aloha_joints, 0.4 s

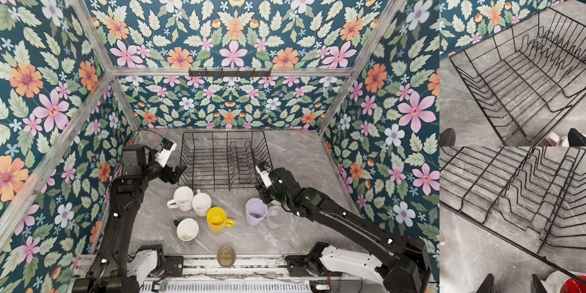R joints 43 63 47 -28 9 8, 262 -107 180, 63 35 -69, 50 -87 2, 31. L joints 5 60 59 -35 34 24, 313 235 276, 70 -50 -51, -60 -80 -4, 96. Camera -122 65 899, 63 -1 -77, 0 -100 0
[0.087, 1.049, 1.025, -0.613, 0.589, 0.425, 1.00, 0.743, 1.102, 0.821, -0.481, 0.166, 0.140, 0.33]

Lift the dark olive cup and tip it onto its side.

[0.088, 1.050, 1.042, -0.695, 0.638, 0.456, 1.00, 1.106, 1.341, 1.172, -0.923, 0.132, 0.174, 0.32]
